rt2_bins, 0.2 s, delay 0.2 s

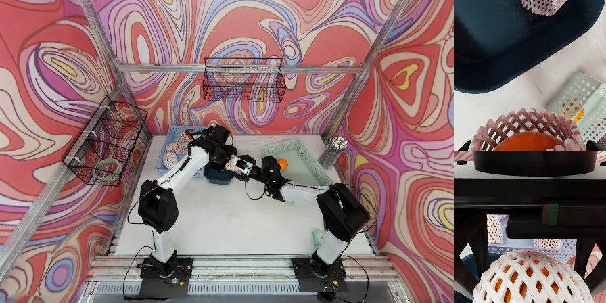R 380 35 193, 53 83 -15, 78 -41 47, 66. L 399 62 186, 38 -33 -87, 77 -41 49, 72. Camera -116 64 882, 64 0 -77, 0 -100 0

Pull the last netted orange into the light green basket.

0 125 124 128 139 143 125 85 127 128 128 128 128 128 82
